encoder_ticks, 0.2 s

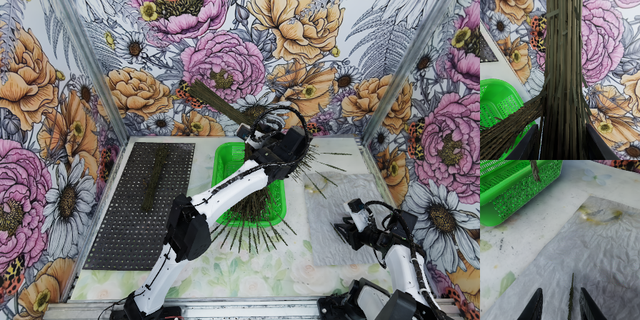R joints -34 53 23 -28 -47 -51, 234 -317 101, 71 40 -58, 50 -87 1, 37. L joints -53 131 132 -34 -68 -82, 457 -44 315, 93 31 -19, 34 -55 77, 47. Camera -134 60 865, 65 -5 -76, -6 -100 2
1658,2653,2310,1726,1518,1473,37,1443,3540,3555,1664,1270,1121,47

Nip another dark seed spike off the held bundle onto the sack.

1775,2634,2410,1649,1602,1499,38,1442,3547,3566,1652,1273,1115,4
